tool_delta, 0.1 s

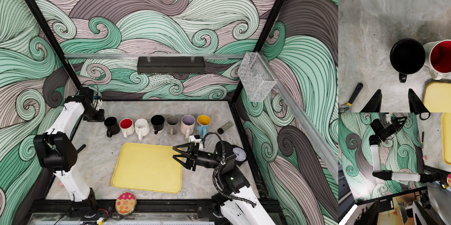R 26 586 284, -96 6 26, 0 97 -25, 48. L -403 726 559, 0 95 31, 100 0 0, 40. Camera 898, 0 76 65, 100 0 0

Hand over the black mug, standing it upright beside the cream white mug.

done
